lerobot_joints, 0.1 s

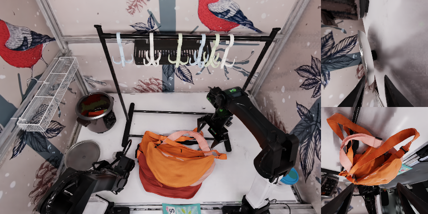R joints 20 104 103 -94 -21 79, 273 -140 193, -19 32 -93, -87 -49 1, 89. L joints -24 76 10 -5 -67 21, 205 378 41, 49 79 -37, -22 -30 -93, 37. Camera -131 62 882, 65 0 -76, -1 -100 -1
{"right_j1.pos": 20.3, "right_j2.pos": 103.9, "right_j3.pos": 102.7, "right_j4.pos": -93.7, "right_j5.pos": -21.3, "right_j6.pos": 79.4, "right_grip.pos": 99, "left_j1.pos": -23.8, "left_j2.pos": 76.4, "left_j3.pos": 9.8, "left_j4.pos": -5.0, "left_j5.pos": -66.7, "left_j6.pos": 21.4, "left_grip.pos": 41}

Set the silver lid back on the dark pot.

{"right_j1.pos": 20.5, "right_j2.pos": 103.8, "right_j3.pos": 102.9, "right_j4.pos": -94.8, "right_j5.pos": -21.1, "right_j6.pos": 79.7, "right_grip.pos": 100, "left_j1.pos": -19.2, "left_j2.pos": 77.3, "left_j3.pos": 7.9, "left_j4.pos": 8.9, "left_j5.pos": -65.6, "left_j6.pos": 32.1, "left_grip.pos": 41}
